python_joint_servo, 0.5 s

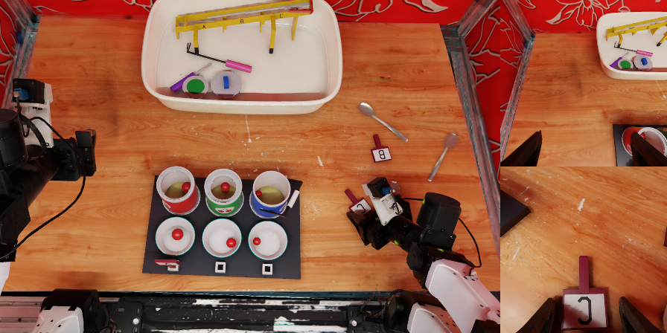R joints -11 63 8 3 -33 -35, 238 -256 13, 62 43 -65, 57 -82 0, 61. L joints 0 53 62 -49 -1 0, 275 303 267, 77 0 -64, 0 -100 -1, 80. Camera -12 18 860, 38 -3 -93, 1 -100 3
right.servo_j([-0.197, 1.100, 0.140, 0.054, -0.578, -0.609])
right.gripper.move(0.061)
left.servo_j([-0.004, 0.919, 1.081, -0.862, -0.012, 0.006])
left.gripper.move(0.080)

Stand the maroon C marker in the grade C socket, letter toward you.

right.servo_j([-0.201, 1.110, 0.147, 0.036, -0.584, -0.622])
right.gripper.move(0.000)
left.gripper.move(0.081)
